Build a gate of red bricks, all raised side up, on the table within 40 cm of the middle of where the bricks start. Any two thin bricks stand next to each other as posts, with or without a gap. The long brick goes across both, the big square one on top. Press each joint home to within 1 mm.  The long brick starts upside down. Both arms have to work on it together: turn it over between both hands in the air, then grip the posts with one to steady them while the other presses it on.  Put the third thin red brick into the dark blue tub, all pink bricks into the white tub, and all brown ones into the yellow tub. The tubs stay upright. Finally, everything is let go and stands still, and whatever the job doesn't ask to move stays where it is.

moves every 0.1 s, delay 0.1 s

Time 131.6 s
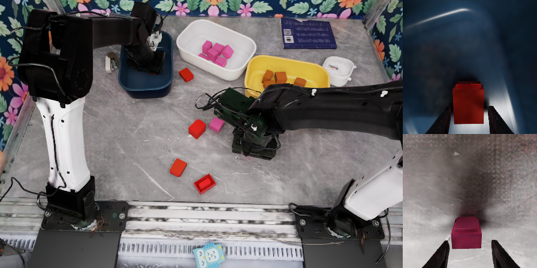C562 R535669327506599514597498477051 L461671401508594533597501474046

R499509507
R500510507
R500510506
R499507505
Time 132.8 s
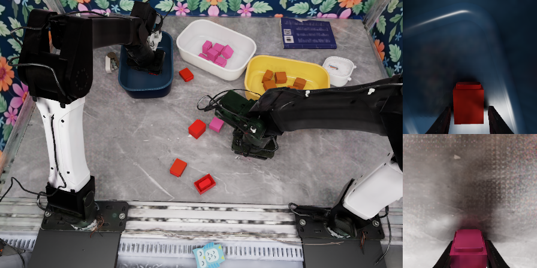C562 R535672329505599515597499477033 L461671401508594533597501474046

R499500500500500500489
R499500499500500500489
R499500499500500500489
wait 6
R500486502
R500471504
R497451515500494502490
R496435524501489505490
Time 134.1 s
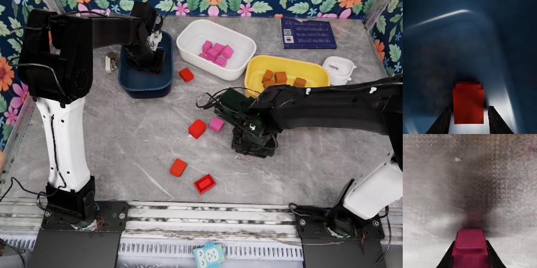C562 R534669330505599515597498477031 L461671401508594533597501474046

R496433538501482506490
R497440542500476505490
R496461541500475504490
R495481537499475502490
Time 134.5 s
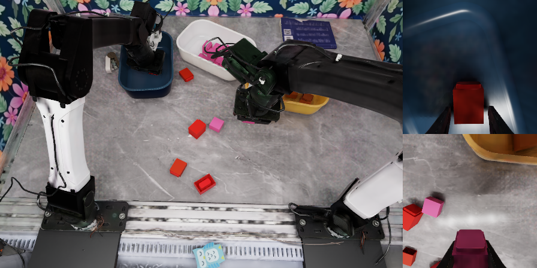C562 R532649345495598520599507488031 L461671401508594533597501474046

R494494534499476501490
R493497525499481502490
R490493529502482504490
R488491534504482505490
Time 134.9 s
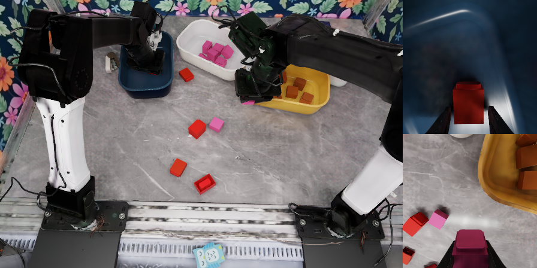C562 R532648356492598517600507506031 L461671401508594533597501474046

R487492543505482506490
R489493536505485505490
R488493537506484505490
R486491539507483506490
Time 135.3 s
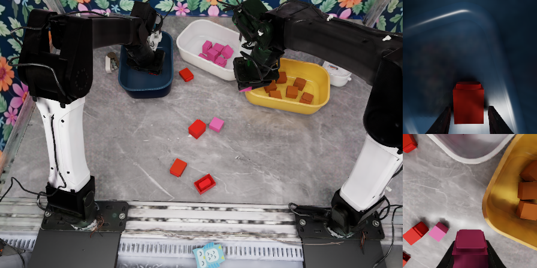C562 R531648367487598518598509519031 L461671401508594533597501474046

R484491547508482506490
R487492539507486506490
R487492538508485505490
R486492539508484505490
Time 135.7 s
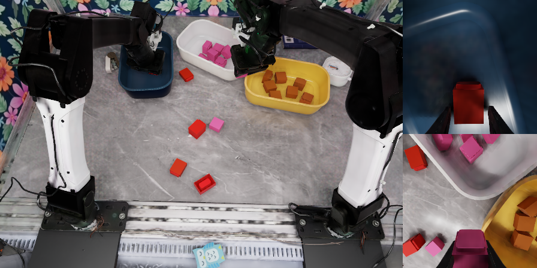C562 R529648380483596521594510532031 L461671401508594533597501474046

R485491547510482506490
R488492537508485505490
R489493536509485505490
R487492539510484504490
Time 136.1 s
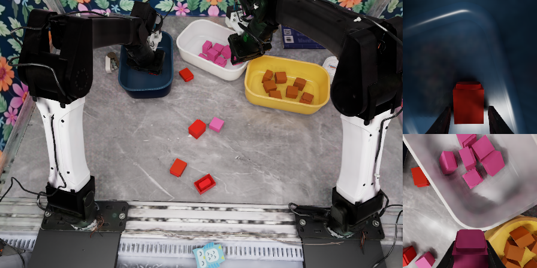C562 R527648393477594524589509545031 L461671401508594533597501474046

R485491547511482505490
R489493536509486504490
R491504530509484503490
R491513527510482502490
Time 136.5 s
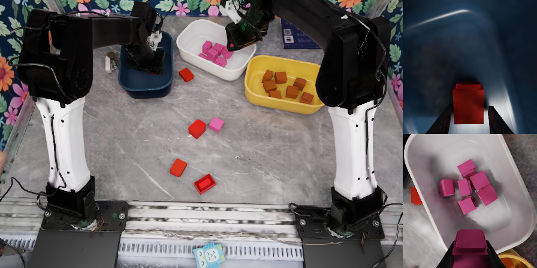C562 R525648404473592529583506556031 L461671401508594533597501474046

R488512529511483503490
R489516525511487504490
R490513518510490505490
R490512514509492505490
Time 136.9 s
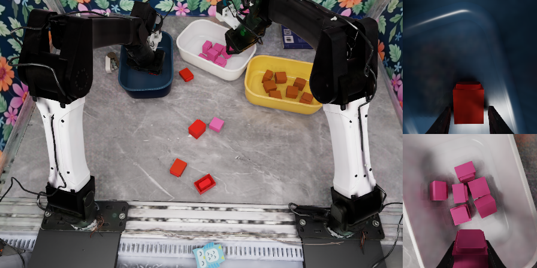C562 R525656409471591530575502566031 L461671401508594533597501474046

R491511512507493505490
R492506512507495505490
R493506510505496505490
R494508508504497504490
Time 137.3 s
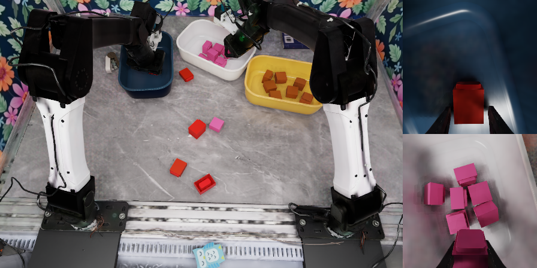C562 R524660411469589533572500569031 L461671401508594533597501474046

R494508507503497504490
R495509506502497504490
R495510505502498503490
R495510504501498503490
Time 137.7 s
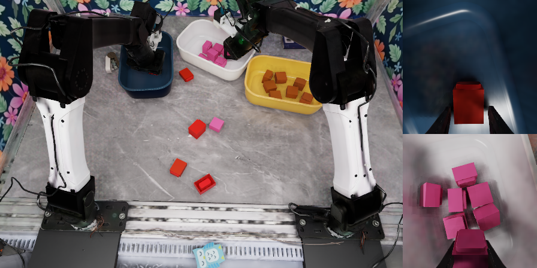C562 R524663412468588534572499570031 L461671401508594533597501474046

R496507504502498503490
R495504505502498503490
R496502504502498503490
R495500505502498504517
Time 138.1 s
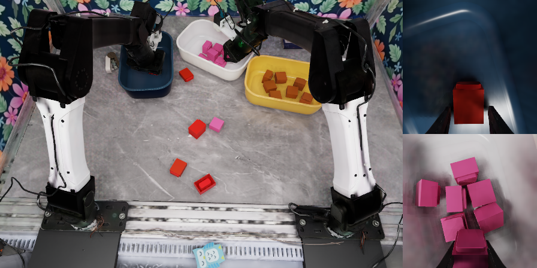C562 R524665412468589534572499570031 L461671401508594533597501474046

R496500505502498503517
R496500504501498503512
R497501503501498503500
R498501502
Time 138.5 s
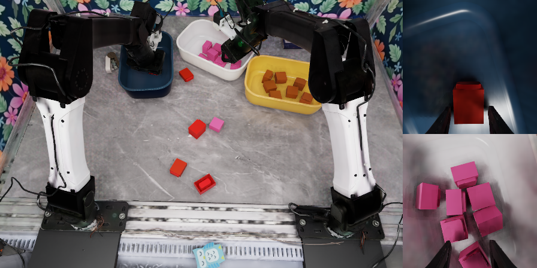C562 R523665413466588534571500571046 L461671401508594533597501474046

R498499501
hold
hold
hold
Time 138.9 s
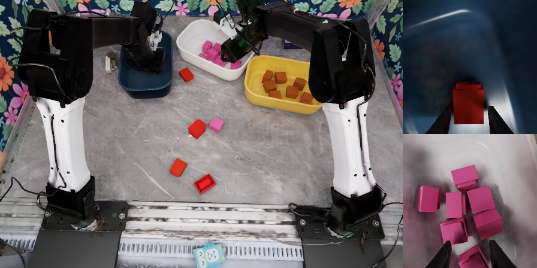C562 R523665413465587535570500571046 L461671401508594533597501474046

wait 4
R500487498
R500475497
R499457488499499498505
R498438481499497497505
R498437470499496496500
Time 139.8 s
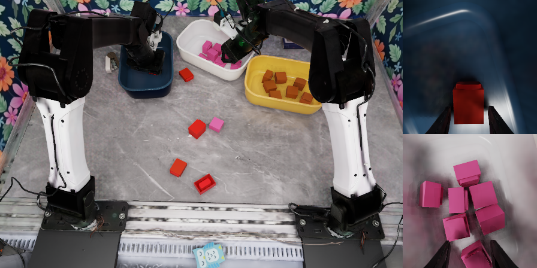C562 R523664411466588532570502571050 L461671401508594533597501474046

R496441459499494495500
R495453453498494494500
R497472449497494492500
R501486448496495491500
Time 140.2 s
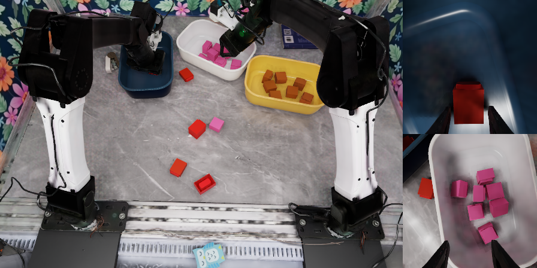C562 R520649402466590528566502575051 L461671401508594533597501474046

R503491449496495491500
R502488452498496492500
R500483454500496493500
R500482455500496493500
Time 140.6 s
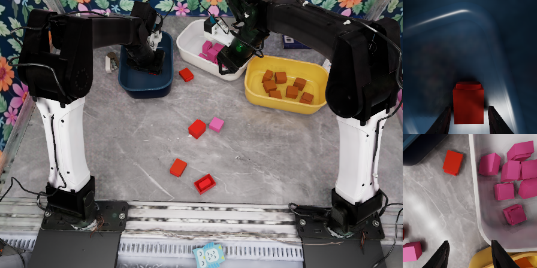C562 R519651386471594519561503579051 L461671401508594533597501474046

R500482455500496493500
R501485454499496493500
R503487454498497493500
R503490453498498493500
